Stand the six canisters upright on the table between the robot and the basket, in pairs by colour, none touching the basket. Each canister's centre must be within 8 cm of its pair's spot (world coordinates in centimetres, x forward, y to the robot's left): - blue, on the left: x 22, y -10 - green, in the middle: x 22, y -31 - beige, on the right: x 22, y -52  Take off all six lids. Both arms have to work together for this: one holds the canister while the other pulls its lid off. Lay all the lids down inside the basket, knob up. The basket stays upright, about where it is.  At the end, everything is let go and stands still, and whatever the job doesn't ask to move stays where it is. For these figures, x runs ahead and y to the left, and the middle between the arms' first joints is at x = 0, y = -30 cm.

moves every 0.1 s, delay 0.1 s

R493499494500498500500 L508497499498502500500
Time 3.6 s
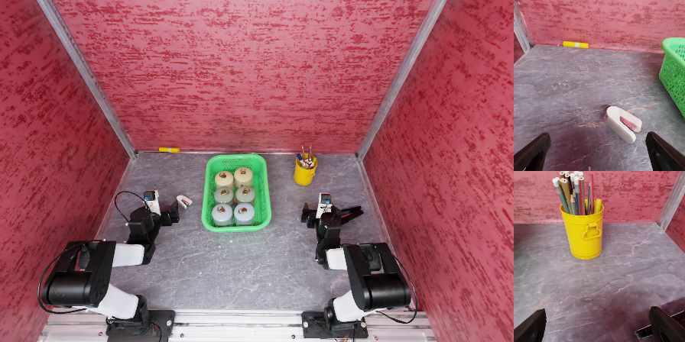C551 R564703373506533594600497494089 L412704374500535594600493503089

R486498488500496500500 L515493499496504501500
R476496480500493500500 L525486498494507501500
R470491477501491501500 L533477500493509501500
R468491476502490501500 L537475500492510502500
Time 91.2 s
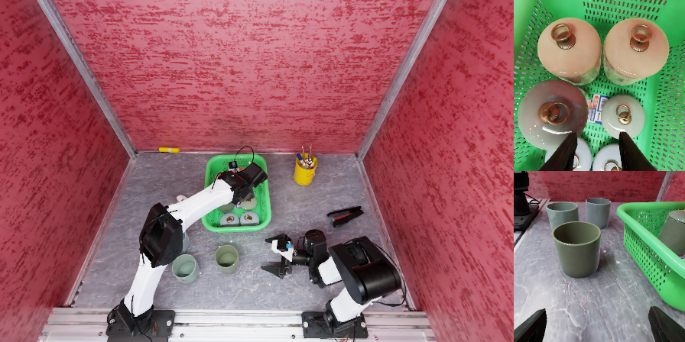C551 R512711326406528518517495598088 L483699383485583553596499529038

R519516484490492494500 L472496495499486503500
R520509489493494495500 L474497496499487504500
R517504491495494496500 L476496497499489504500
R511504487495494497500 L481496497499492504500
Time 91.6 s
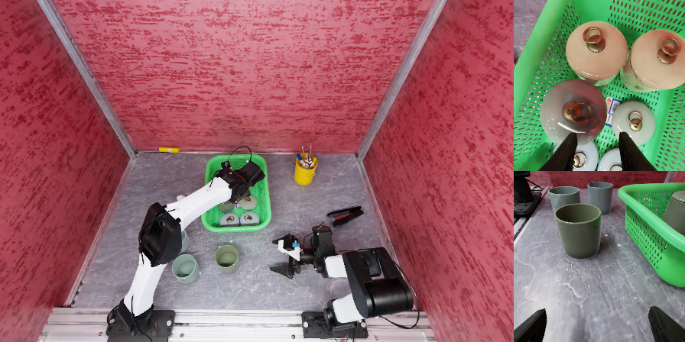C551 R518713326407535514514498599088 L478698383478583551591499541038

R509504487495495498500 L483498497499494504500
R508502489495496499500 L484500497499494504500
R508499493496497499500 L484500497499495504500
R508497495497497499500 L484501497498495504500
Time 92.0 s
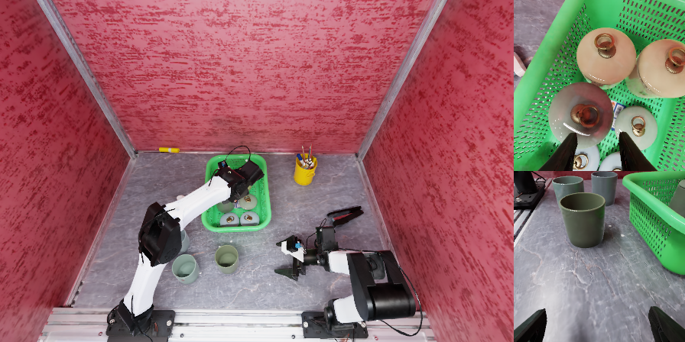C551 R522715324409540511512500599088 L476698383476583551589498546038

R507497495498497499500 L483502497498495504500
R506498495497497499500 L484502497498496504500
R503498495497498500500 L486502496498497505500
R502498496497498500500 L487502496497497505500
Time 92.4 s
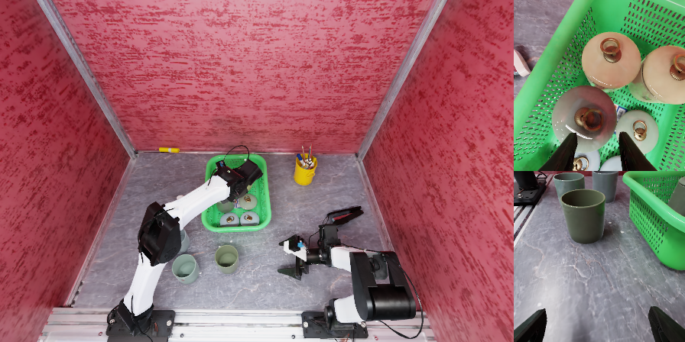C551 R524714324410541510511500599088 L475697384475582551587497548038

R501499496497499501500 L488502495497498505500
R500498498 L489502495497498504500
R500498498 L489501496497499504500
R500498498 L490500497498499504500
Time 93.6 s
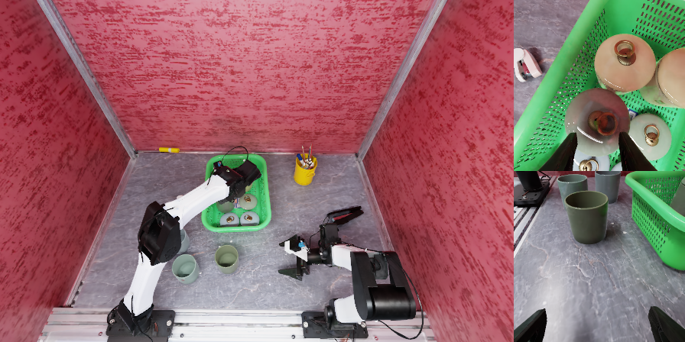C551 R524714323409541508509501600088 L471698383470582548586502550038

hold
hold
hold
hold
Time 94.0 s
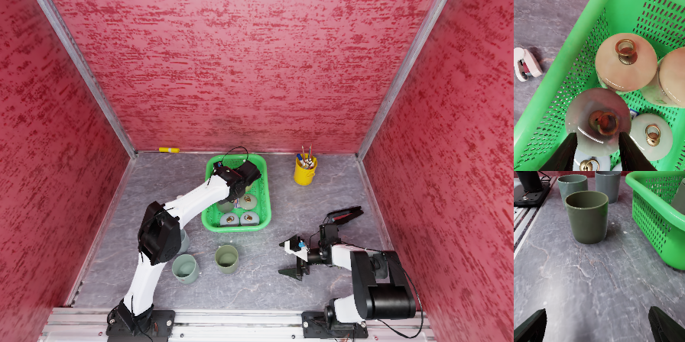C551 R524714323409541508509502600088 L471698383469582548586503550038

L501498500
L501498501500500499540
L501498501500500499540
L502498501500500499531
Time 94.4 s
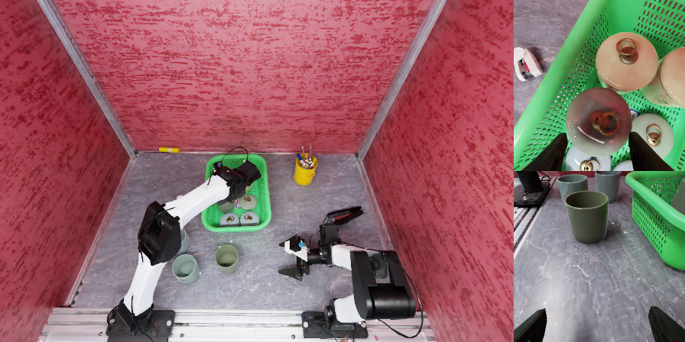C551 R524714323409541508509502600088 L471698383469582548586503550067

L502498500500500499511
L502498500500500499506
L501498501
L501498501
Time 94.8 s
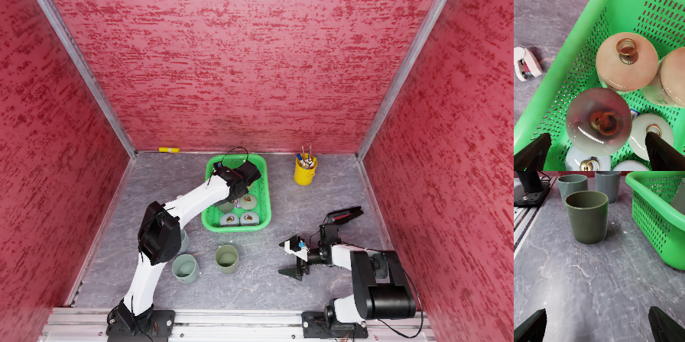C551 R524714323409541508509502600088 L471698383469582548586503551088

L502498501
L498504504
L495510507
L493520508
L492526509
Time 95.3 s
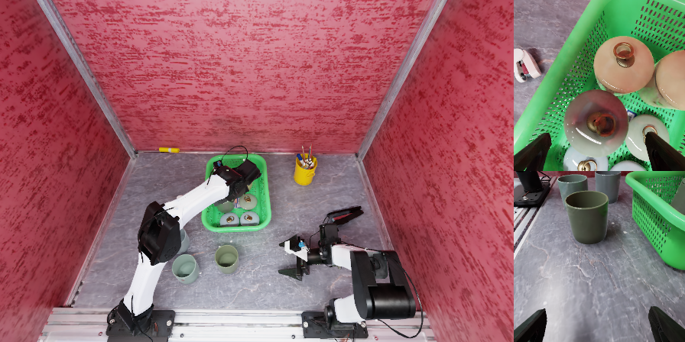C551 R524714323409541508509502600088 L471698384470582549586501551088

L493530507
L496527506
L499526504
L499526502498502501500
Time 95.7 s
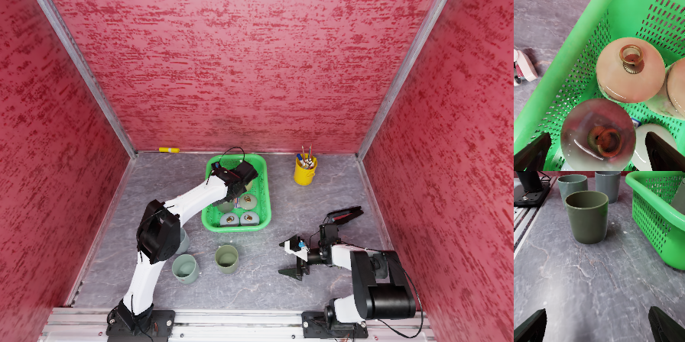C551 R524714323409541508509502600088 L469702386470582549585500552088

L499526501498502501500
L498525501498502501500
L498524501498502501500
L498522501497502501500
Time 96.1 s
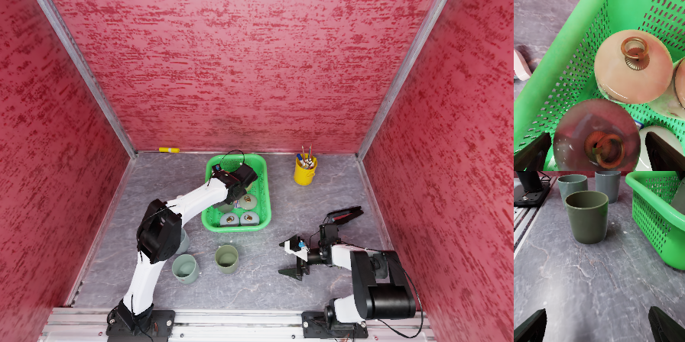C551 R524714323409541508509502600088 L469706386470582550586500552088

L498519501497501501500
L498517500497501501500
L497516500497501502500
L497515500497501501500
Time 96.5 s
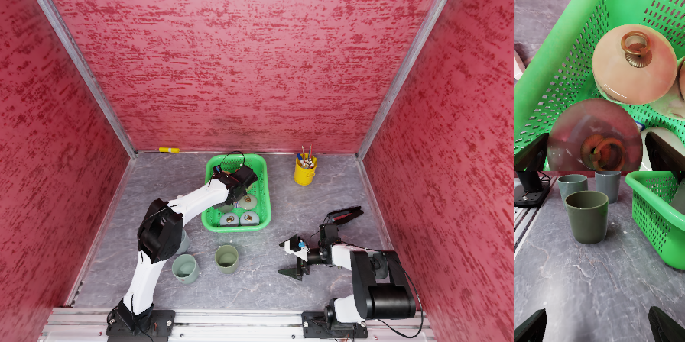C551 R524714323409541508509502600088 L469707386471582550586500551088

L497514499497501501500
L497514499497501501500
L497513499498501502500
L498510499
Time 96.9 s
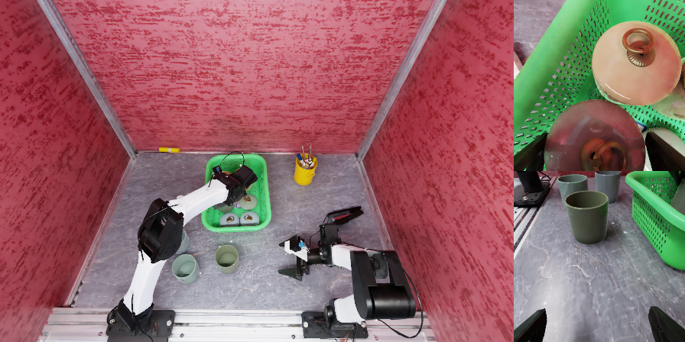C551 R524714323409541508509502600088 L469709386471582549586500551088

L499505499
hold
L500498500
L500497500
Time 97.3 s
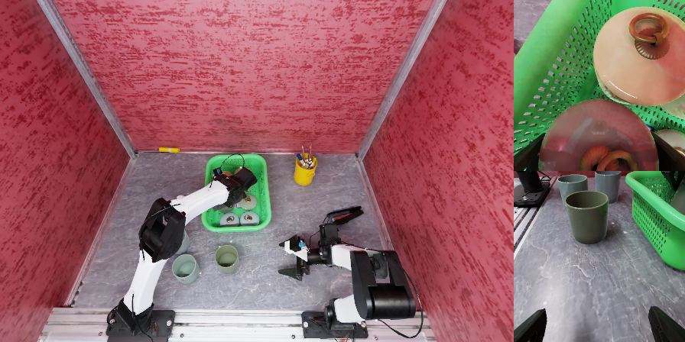C551 R524714323409541508509502600088 L469712386470582548586502550088

L500497500
L500497500
L500497500
L500497500
L500497500
L500497500
L500498500
L500498500
L500498500
L500498500
L500498500
L500498500
L500498500
L500498500500500500460
L500498500500500500460
L500498500500500500460
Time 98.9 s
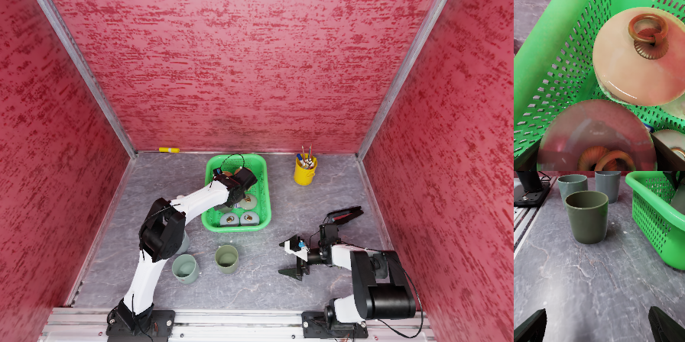C551 R524714323409541508509502600088 L469712386470582548586502550081

L500498500500500500460
L500498500500500500460
L500489500501499500490
L500481499501498500490
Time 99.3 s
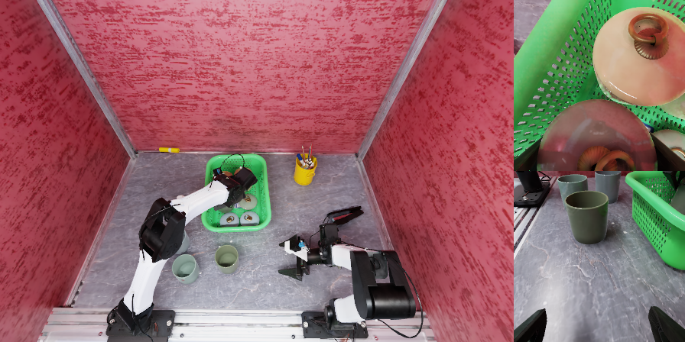C551 R524714323409541508509502600088 L469712386470582548586502550081

L504463497501496499490
L508446496501494498490
L513434490503497498490
L514436478503501500490
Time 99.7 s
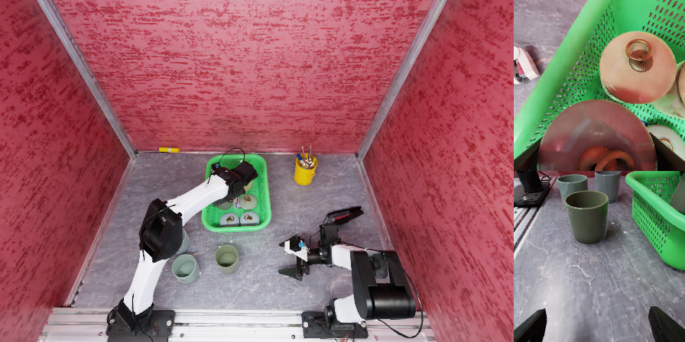C551 R524714323409541508509502600088 L469700386469583547585501553081

L512446462502508504490
L509443454503513506490
L506431452508516504490
L504425453511518502490
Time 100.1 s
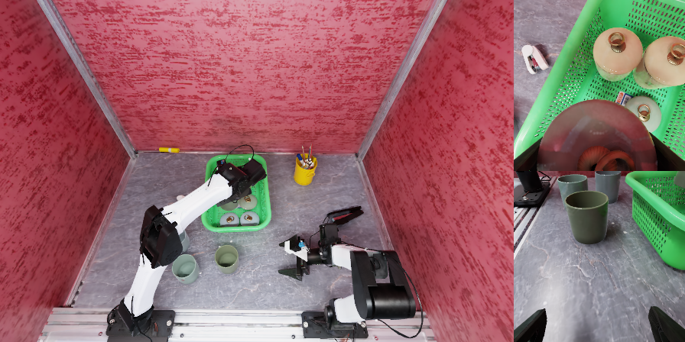C551 R524714323409541508509502600088 L476688375472583548589504545081

L502428453512520502490
L503436453511521503490
L507447455510522503490
L511454458509523503490
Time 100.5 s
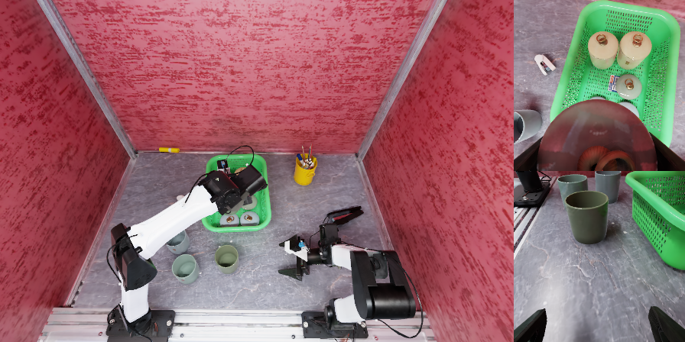C551 R524714323409541508509502600088 L479668358484580558597501525081

L516463465508524502490
L519470472507524501490
L523481480507524500490
L530488484506526498490
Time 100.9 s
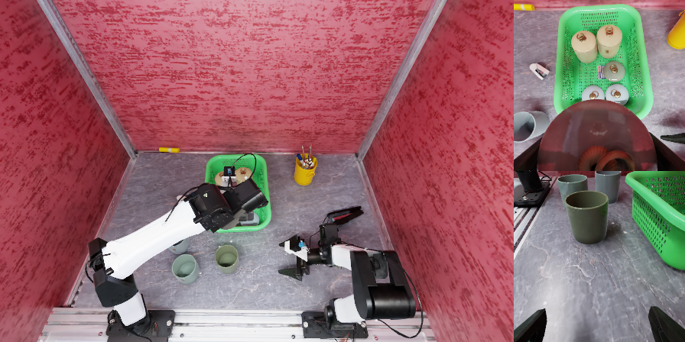C551 R524714323409541508509502600088 L483659345497577563600504500081

L537497488505527496490
L542501491505528493490
L543505492505529491490
L544507492505529490490
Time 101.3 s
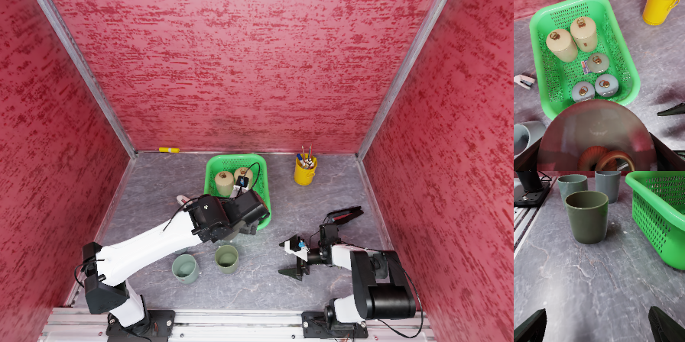C551 R524714323409541508509502600088 L490664340509579561597508475081

L543507490506529489490
L544507490506529487490
L541509489506528486490
L540508489506527486490
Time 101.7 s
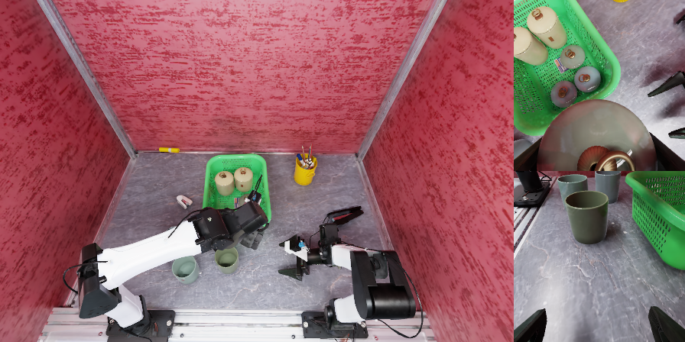C551 R524714323409541508509502600088 L496675336523581554587508451081

L539508490506525485490
L539507491506524485490
L538508492505522485490
L537508493505520485490
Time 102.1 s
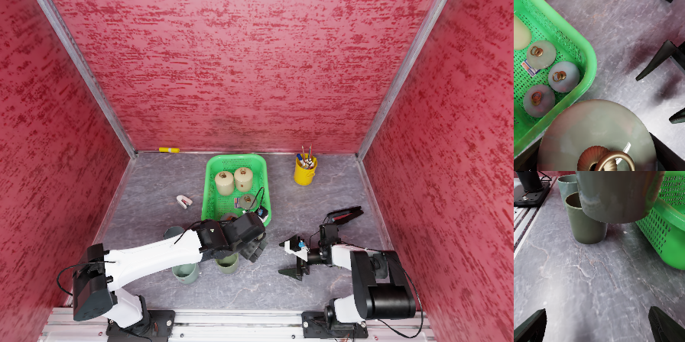C551 R524714323409541508509502600088 L500688331533583546575507434081

L535509496505517485490
L533513498504515486490
L529518500503512488490
L527520502503510490490
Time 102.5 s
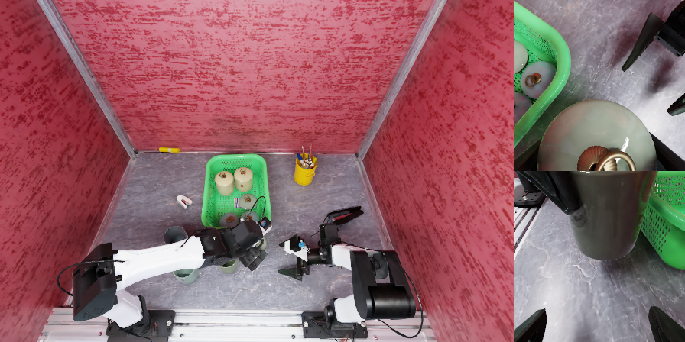C551 R524714323409541508509502600088 L503698328541582539565504424081

L525513503503508490490
L521509503502506491490
L519504504502505491490
L517504504502504491490
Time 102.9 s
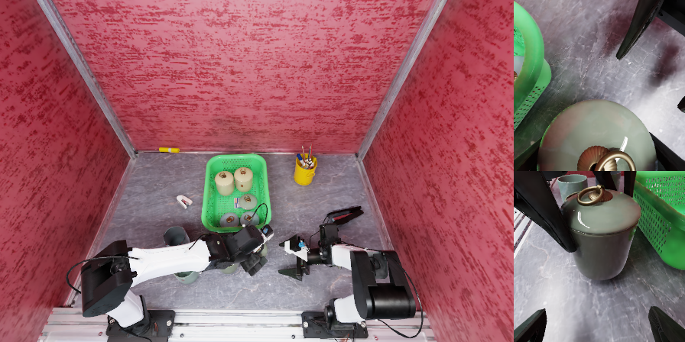C551 R524714323409541508509502600088 L504707327542583536560503420081

L515506504501503492490
L514504504501503493490
L513501504501502493490
L513498504501502493490
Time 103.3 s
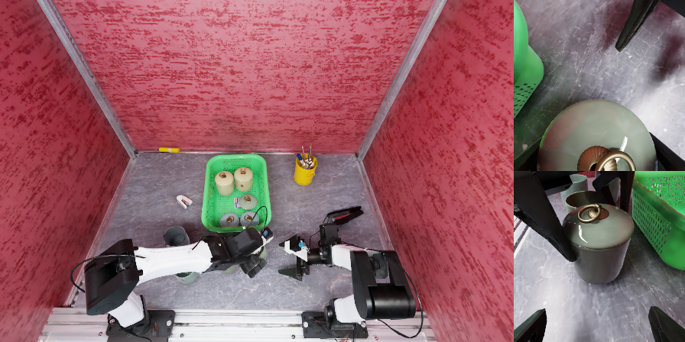C551 R524714323409541508509502600088 L503711326541585534559503420081

L512499504501502493490
L511500503500502494490
L509502502500502495490
L510501502500502495490
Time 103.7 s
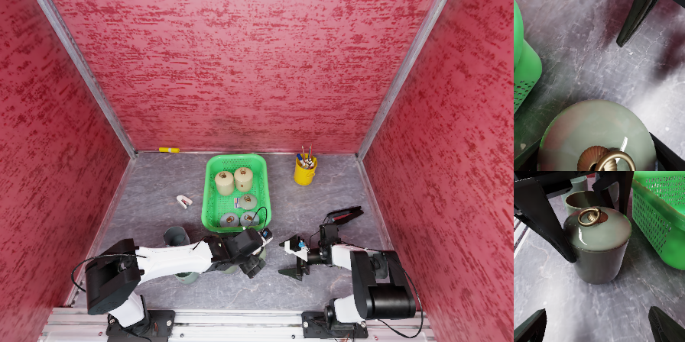C551 R524714323409541508509502600088 L503712326541585533559503420081

L510499503500502494490
L510499503500502494490
L510499503501502494490
L510499503501502495490
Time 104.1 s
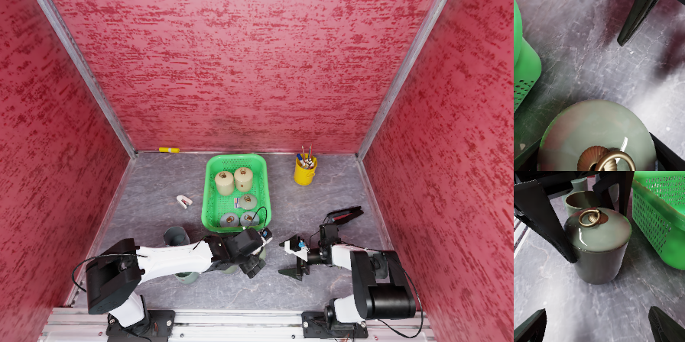C551 R524714323409541508509502600088 L503712326541585533559503420081

L510499503501502495490
L510499502501502495490
L509499502501502496490
L507499501500501497490
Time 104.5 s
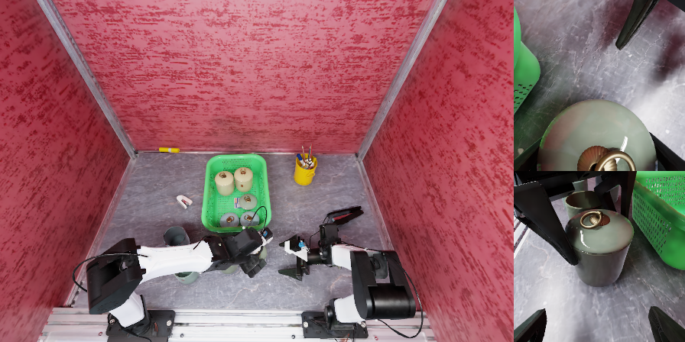C551 R524714323409541508509502600088 L504712326543584533559502419081

L504499501
L502499500
L501499500
hold
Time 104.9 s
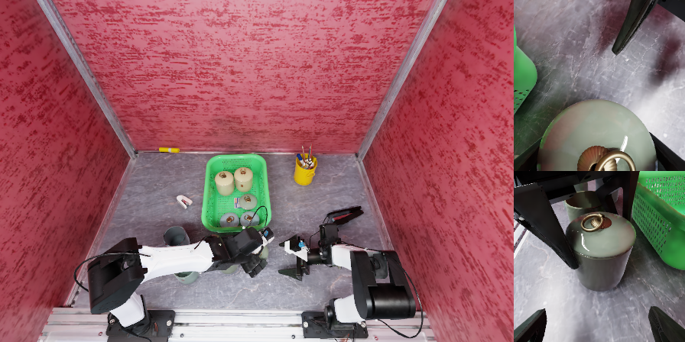C551 R524714323409541508509502600088 L505712327545583532558501418081

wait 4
L501499500500500499514
L501499500500500499508
L501499500500500499507
L498500500
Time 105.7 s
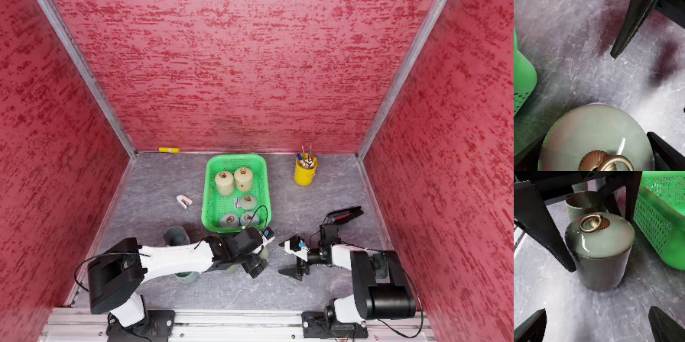C551 R524714323409541508509502600088 L506712327547582533558500418088

L496502499
L496502499
L496494499
L496486499
L497476499500503501500
L499466499502507499500
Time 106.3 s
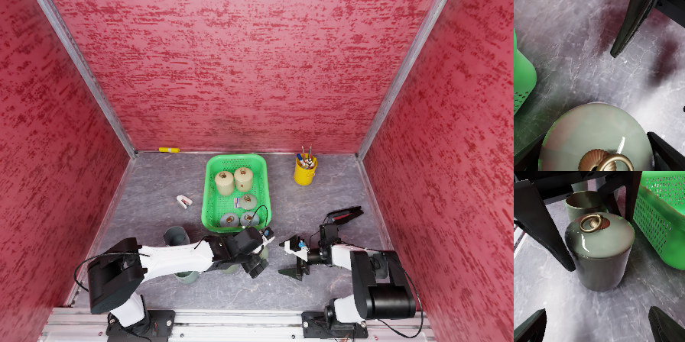C551 R524714323409541508509502600088 L506711327546583532558500418088

L500470498503514497500
L500479495503520496500
R491502499501499503500 L500490494503523496500
R482504499501498505500 L500496492503525496500
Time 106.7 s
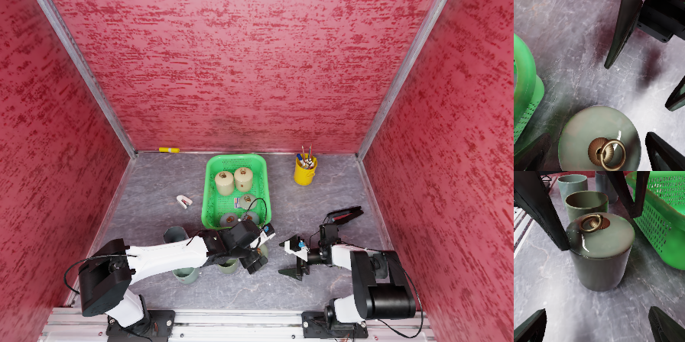C551 R524714323409541508510502600088 L506704328551581528549500413088

R470507499501498509500 L501497490503522496500
R465505501501499512500 L502495491502518495500
R472498507503501512500 L504492492502513495500
R475488514506502512500 L503492494502509496500
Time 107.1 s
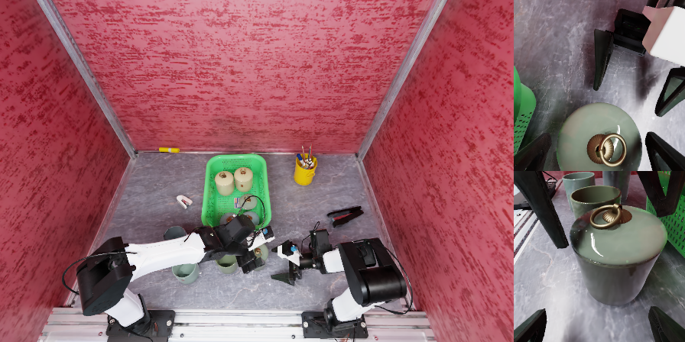C551 R517720320407537503507508599088 L506705327557580519533499406088

R476482516509502511500 L501493494502506497500
R476484511508501510500 L500494495502504498500
R480486508506501508500 L500494496501503498500
R485487508506502506500 L500495496501503498500
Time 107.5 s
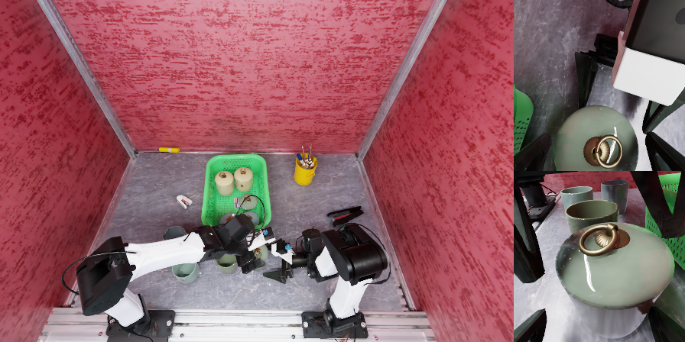C551 R510719322405530504506507600088 L506705326559579517529499404088

R488488508506502506500 L500495497
R489490506505502505500 L499497498
R489493505504502504500 L500499499
R489491505504502504500
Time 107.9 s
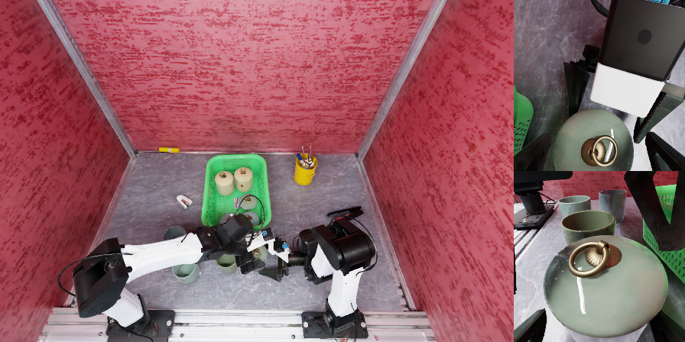C551 R507718324403525505507505600088 L506703325561578516526499404088

R489491505505502504500
R492492505504502503500
R494493505504502503500
R497493504504501502500
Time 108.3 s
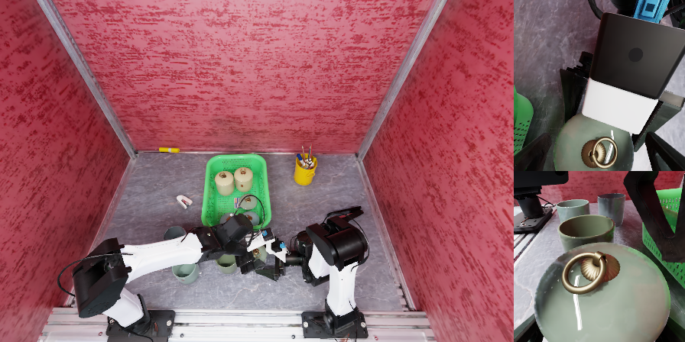C551 R504717324403523506508505600088 L506703325561577516526499403088

R497495503504501502500
R498495503504501501500
R498495503504501501500
R498496502503501501500
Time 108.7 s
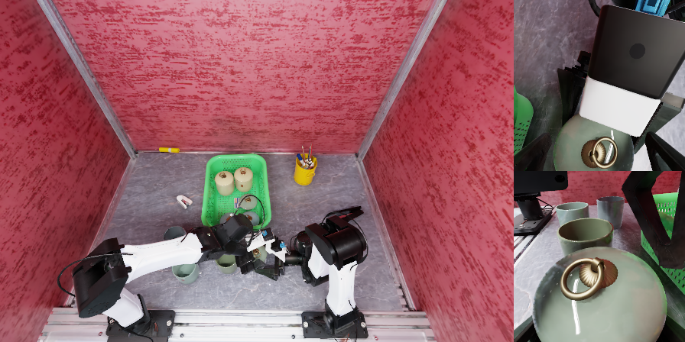C551 R504717324403522507508504600088 L506703325561577516526499403088

R499497501
R500498501
hold
R501502499
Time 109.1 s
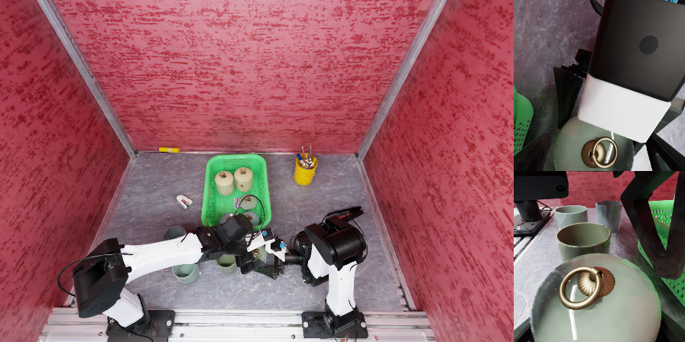C551 R503715325403521508509501600088 L506703325561577516526499403088

R501502499
R501502499
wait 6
R500501499499500500460 L500501500500499500460
R500501499499500500460 L500501500500499500460
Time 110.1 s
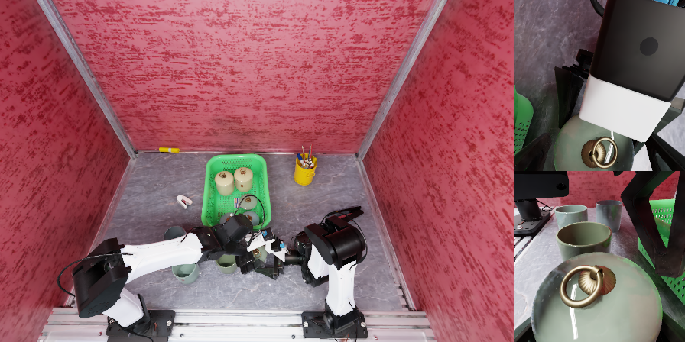C551 R503716325403521508509501600084 L506703325561577516526499403078

R500501499499500500460 L499501501500500500460
R500500500500500500460 L500500501500500500469
R500501500500500500460 L500501500500500501478
L497503501500499502490
